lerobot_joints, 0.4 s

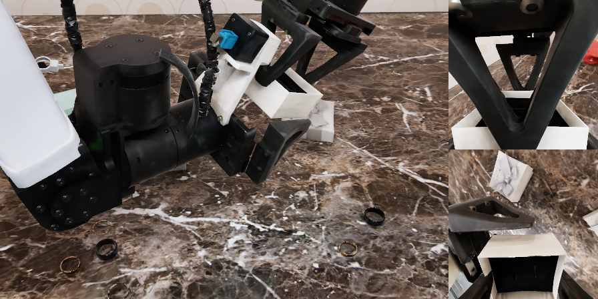R joints 29 105 88 -67 -29 -8, 279 -57 141, -15 48 -87, 59 -66 -47, 68. L joints -53 108 28 73 -2 12, 274 -41 111, 63 -76 -12, -77 -60 -22, 94. Camera -146 9 397, 76 0 -65, 0 -100 -1
{"right_j1.pos": 29.0, "right_j2.pos": 104.6, "right_j3.pos": 87.7, "right_j4.pos": -66.6, "right_j5.pos": -29.0, "right_j6.pos": -8.0, "right_grip.pos": 72, "left_j1.pos": -53.5, "left_j2.pos": 108.3, "left_j3.pos": 27.6, "left_j4.pos": 73.3, "left_j5.pos": -2.1, "left_j6.pos": 12.4, "left_grip.pos": 99}

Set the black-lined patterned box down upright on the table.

{"right_j1.pos": 33.4, "right_j2.pos": 105.3, "right_j3.pos": 83.0, "right_j4.pos": -60.6, "right_j5.pos": -16.6, "right_j6.pos": 15.2, "right_grip.pos": 68, "left_j1.pos": -54.5, "left_j2.pos": 88.8, "left_j3.pos": 16.6, "left_j4.pos": 64.2, "left_j5.pos": -5.0, "left_j6.pos": 11.7, "left_grip.pos": 100}
